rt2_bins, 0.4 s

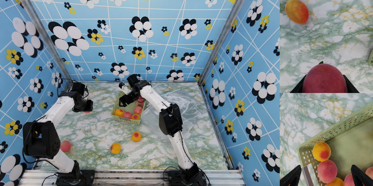R 427 57 136, 9 56 -83, 73 -60 -33, 85. L 377 302 136, 34 3 -94, 6 -100 -1, 57. Camera -118 -50 904, 63 1 -77, 1 -100 0

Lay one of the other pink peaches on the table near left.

0 130 136 120 128 129 130 22 101 204 102 129 120 178 112
